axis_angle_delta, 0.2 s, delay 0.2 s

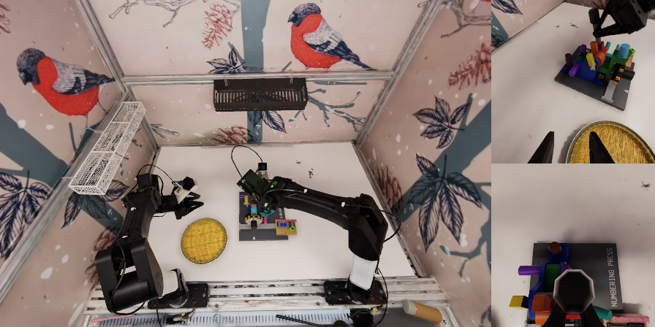R 332 2 155, 61 -1 -79, -1 -100 0, 10. L 284 242 184, 38 -77 -52, -90 -44 0, 32. Camera -119 63 883, 64 0 -77, -2 -100 -1

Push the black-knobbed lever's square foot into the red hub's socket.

right position: -0.6 0.1 -1.5; rotation: 0.01 0.96 0.27 0.8; gripper: 0.2
left rotation: -0.93 0.25 -0.28 0.1; gripper: 3.2
